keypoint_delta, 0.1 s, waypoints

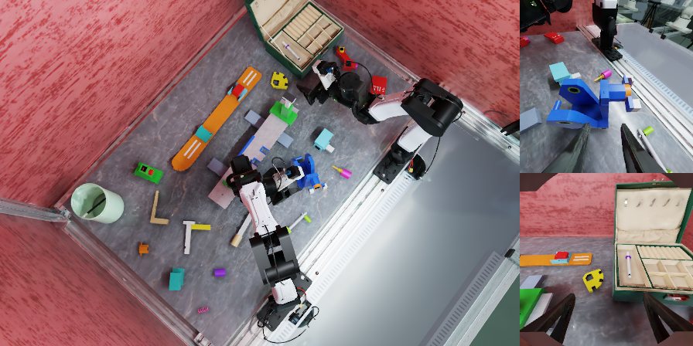R 167 1228 580, -73 32 61, 63 -2 77, 90. L 116 1222 223, 84 50 22, 31 -11 -94, 38. Camera 1323, 0 98 20, 100 0 0

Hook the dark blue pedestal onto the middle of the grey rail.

L516513504499502506501501497
